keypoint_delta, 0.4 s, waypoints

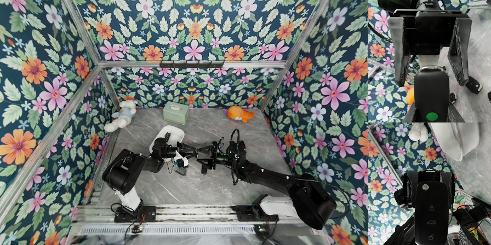R 80 704 355, -95 17 25, 3 86 -50, 58. L 53 723 383, 100 3 4, -1 86 -51, 33. Camera 896, 0 78 63, 100 0 0

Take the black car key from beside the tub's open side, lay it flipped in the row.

R497501501502495504499501498 L500499500500486509500515491
